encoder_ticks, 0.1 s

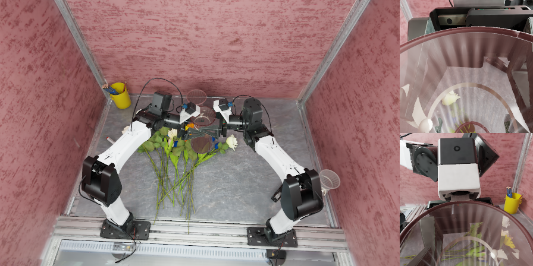R joints 20 95 73 14 -66 -5, 350 -4 323, 6 100 -8, 100 -6 -2, 76. L joints -22 99 88 -29 60 36, 349 5 285, 3 -94 -33, -100 -3 1, 66. Camera -131 -8 988, 54 2 -84, 5 -100 1
2281,3124,2882,2211,1298,1990,76,1794,3172,3048,1719,2732,2453,66

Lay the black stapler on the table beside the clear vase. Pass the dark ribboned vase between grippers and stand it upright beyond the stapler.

2281,3124,2882,2211,1297,1989,35,1794,3172,3048,1719,2732,2452,26
